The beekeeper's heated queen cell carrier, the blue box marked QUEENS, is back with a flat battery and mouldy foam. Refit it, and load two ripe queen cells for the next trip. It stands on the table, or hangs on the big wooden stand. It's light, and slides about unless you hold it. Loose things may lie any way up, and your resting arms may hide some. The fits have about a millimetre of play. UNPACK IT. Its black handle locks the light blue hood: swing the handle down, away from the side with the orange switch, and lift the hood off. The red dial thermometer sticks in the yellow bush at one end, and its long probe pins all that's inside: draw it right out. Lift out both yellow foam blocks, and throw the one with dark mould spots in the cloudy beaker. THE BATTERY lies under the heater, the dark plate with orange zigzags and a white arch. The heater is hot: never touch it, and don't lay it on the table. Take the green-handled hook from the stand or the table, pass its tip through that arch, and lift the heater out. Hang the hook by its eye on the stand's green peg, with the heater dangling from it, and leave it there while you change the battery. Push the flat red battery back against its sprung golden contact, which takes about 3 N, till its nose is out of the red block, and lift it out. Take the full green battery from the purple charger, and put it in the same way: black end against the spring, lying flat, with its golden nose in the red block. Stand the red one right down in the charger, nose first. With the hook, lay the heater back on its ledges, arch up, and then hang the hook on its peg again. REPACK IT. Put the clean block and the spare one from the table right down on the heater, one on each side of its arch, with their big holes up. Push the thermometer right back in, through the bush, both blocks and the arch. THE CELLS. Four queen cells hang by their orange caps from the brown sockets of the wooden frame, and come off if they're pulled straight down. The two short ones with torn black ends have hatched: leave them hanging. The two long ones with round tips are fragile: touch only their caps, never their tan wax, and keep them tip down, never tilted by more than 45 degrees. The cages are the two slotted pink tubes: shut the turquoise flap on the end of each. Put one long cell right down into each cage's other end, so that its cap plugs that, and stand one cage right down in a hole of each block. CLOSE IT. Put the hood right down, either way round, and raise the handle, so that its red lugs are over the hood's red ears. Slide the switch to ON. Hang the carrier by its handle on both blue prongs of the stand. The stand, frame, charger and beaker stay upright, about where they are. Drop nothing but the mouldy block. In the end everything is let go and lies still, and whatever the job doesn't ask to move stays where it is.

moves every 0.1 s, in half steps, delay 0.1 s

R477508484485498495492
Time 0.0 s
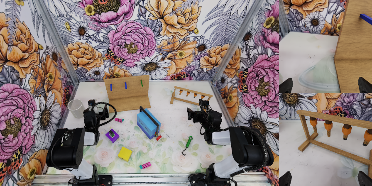C550 R587698381484530594599505515093 L432693381492525597599492510093

R454516466469494491492
R432504457464490487484
R426492457465488485484
R430496457464490482484
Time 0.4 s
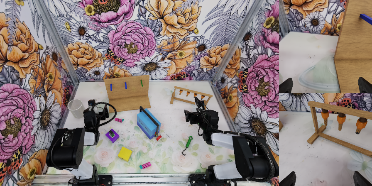C550 R578697377480541589598504520077 L432693381492525597599492510093

R434506452461490481484
R436506448461492481484
R441500448462492481484
R442490451467492481484
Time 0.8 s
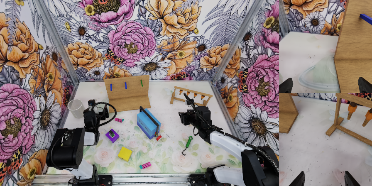C550 R565695371475556579596500530053 L432693381492525597599492510093

R442482454470492483484
R439476457472492484488
R460482467480496490494
R460484467478496489500
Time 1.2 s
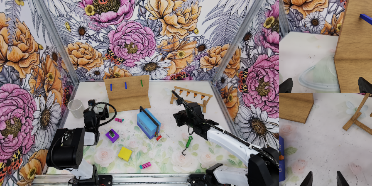C550 R552691365473567569592497538033 L432693381492525597599492510093

R455490464475494488500
R434480461473490487500
R454480471482494491500
R459484466481496488500
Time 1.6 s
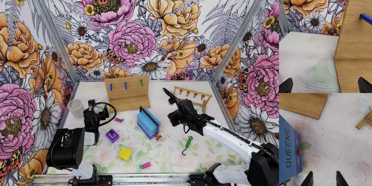C550 R542687361472575560589497545033 L432693381492525597599492510093

R456488463478494487500
R435478459474490485500
R455482469481492488500
R461480476487494491500
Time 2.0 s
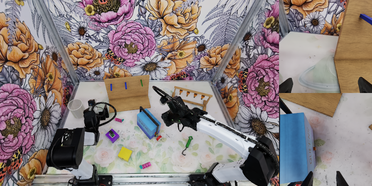C550 R532684356472581551586497551033 L432693381492525597599492510093

R462480481488496492500
R448472488491494496500
R448470492495494497500
R466480492
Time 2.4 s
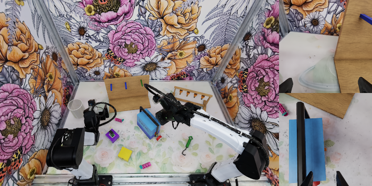C550 R524680355471584546583498556033 L432693381492525597599492510093

R473492491495498497500
R477500493494498495500
R476502495494498495500
R476500495495498497500
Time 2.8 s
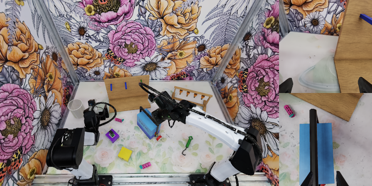C550 R519679354471585543582498558033 L432693381492525597599492510093

R480498495
R480498495496498498500
R478498496
R478498496496498498500
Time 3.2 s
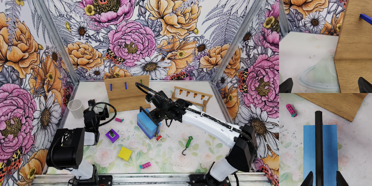C550 R516679354471586542581498559033 L432693381492525597599492510093

R485498495
R491496496
R494496495
R494496495
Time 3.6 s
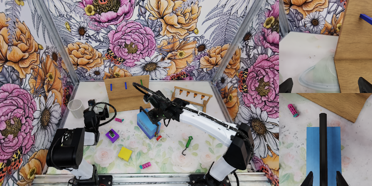C550 R515680354472587541580498560032 L432693381492525597599492510093

R494494495
R496496496
hold
hold
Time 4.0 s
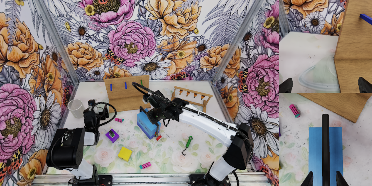C550 R514679354471587540580499560032 L432693381492525597599492510093

hold
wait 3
R495512515501500503500
R489524528503500504500
R487534531
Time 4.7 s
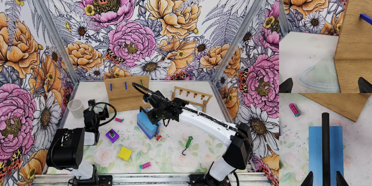C550 R513680354472587540580499560032 L432693381492525597599492510093

R489542528501498503500
R496540522
R499538515498498499500
R500526509
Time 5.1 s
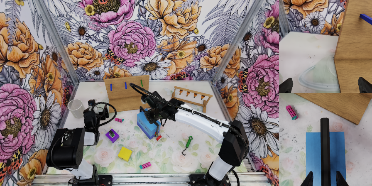C550 R511685357472587540581499559032 L432693381492525597599492510093

R502518505
R503514504
R503512504
R505512503500498500492
